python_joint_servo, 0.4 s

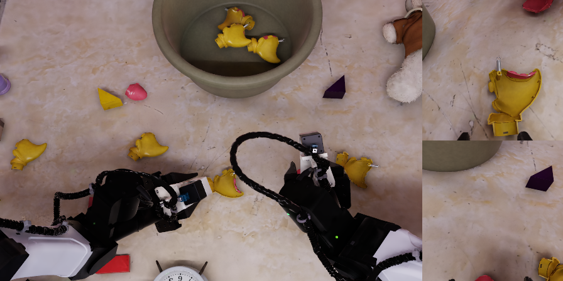R joints 51 75 24 5 38 25, 266 -139 84, 82 3 -57, 12 -98 12, 51. L joints -38 88 12 47 13 33, 238 66 49, 51 -70 -49, -86 -37 -35, 37. Camera -7 -1 850, 39 4 -92, 2 -100 -4
right.servo_j([0.899, 1.312, 0.417, 0.087, 0.671, 0.431])
right.gripper.move(0.051)
left.servo_j([-0.665, 1.543, 0.211, 0.814, 0.220, 0.571])
left.gripper.move(0.037)

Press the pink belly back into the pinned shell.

right.servo_j([0.840, 1.306, 0.604, -0.363, 0.482, 0.484])
right.gripper.move(0.052)
left.servo_j([-0.662, 1.555, 0.218, 0.831, 0.223, 0.574])
